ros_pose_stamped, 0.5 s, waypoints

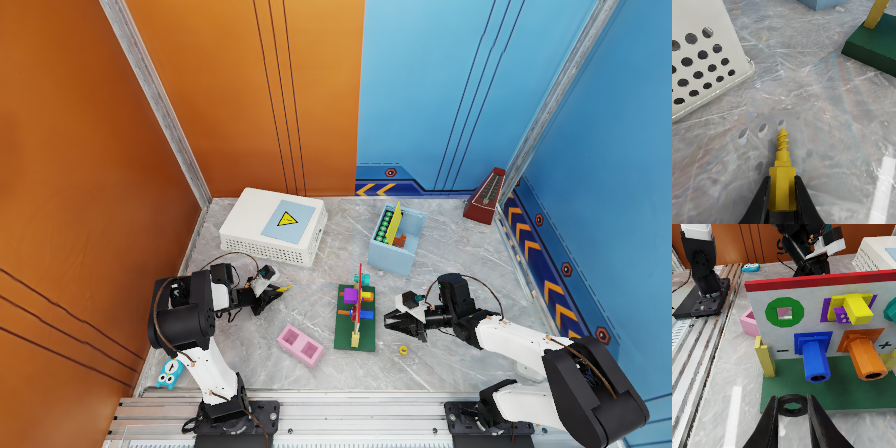R 199 -75 115, 5 93 -37, 100 -7 -5, 24. L 334 250 18, 44 -71 -54, -84 -54 3, 18. Camera -127 61 900, 64 0 -77, 0 -100 0
right_pose: {position: {x: 0.1993, y: -0.0755, z: 0.1148}, orientation: {x: -0.614, y: -0.553, z: -0.400, w: 0.397}}
right_gripper: {position: 0.0238}
left_pose: {position: {x: 0.3340, y: 0.2497, z: 0.0176}, orientation: {x: 0.775, y: -0.414, z: 0.412, w: 0.240}}
left_gripper: {position: 0.0183}

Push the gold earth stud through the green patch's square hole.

right_pose: {position: {x: 0.1974, y: -0.0526, z: 0.1404}, orientation: {x: -0.561, y: -0.520, z: -0.469, w: 0.442}}
right_gripper: {position: 0.0000}
left_pose: {position: {x: 0.3107, y: 0.2178, z: 0.0762}, orientation: {x: 0.746, y: -0.466, z: 0.397, w: 0.261}}
left_gripper: {position: 0.0000}
